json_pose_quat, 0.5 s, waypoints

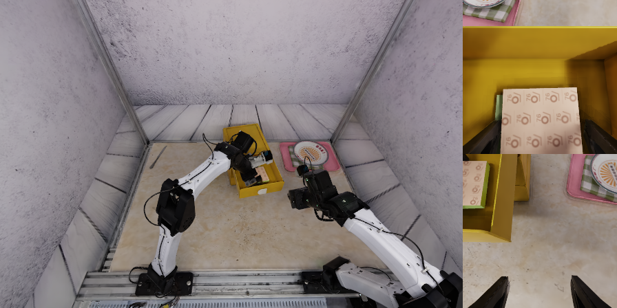R 270 -205 195, 61 13 -78, 22 -98 0, 63. L 374 -54 180, 13 -58 -80, -97 -22 0, 84. Camera -124 61 884, 66 -1 -75, -1 -100 0
{"right": {"position": [0.270, -0.205, 0.195], "rotation": [0.035, -0.937, -0.102, -0.332], "gripper": 0.063}, "left": {"position": [0.374, -0.054, 0.180], "rotation": [0.198, 0.743, -0.591, 0.246], "gripper": 0.084}}

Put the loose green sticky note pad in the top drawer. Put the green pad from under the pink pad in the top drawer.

{"right": {"gripper": 0.062}, "left": {"position": [0.371, -0.057, 0.187], "rotation": [0.213, 0.734, -0.592, 0.255], "gripper": 0.083}}
